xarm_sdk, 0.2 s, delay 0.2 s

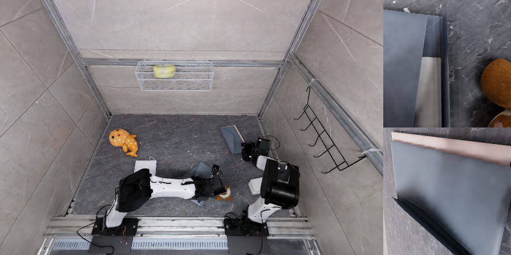R 405 -358 71, 75 18 -63, -61 -17 -77, 54. L 184 -153 49, 50 -29 -82, -44 -90 5, 1. Camera -141 -40 894, 65 -1 -76, 0 -100 1
right.set_servo_cartesian([404.9, -358.0, 71.3, -129.2, -1.1, -76.0])
right.set_gripper_position(502)
left.set_servo_cartesian([184.1, -152.7, 49.3, 176.5, -35.1, -24.2])
left.set_gripper_position(5)

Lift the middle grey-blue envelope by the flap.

right.set_servo_cartesian([378.9, -355.1, 107.4, -130.4, 1.2, -74.4])
right.set_gripper_position(513)
left.set_servo_cartesian([200.4, -134.3, 135.4, 190.5, -45.5, -42.1])
left.set_gripper_position(0)
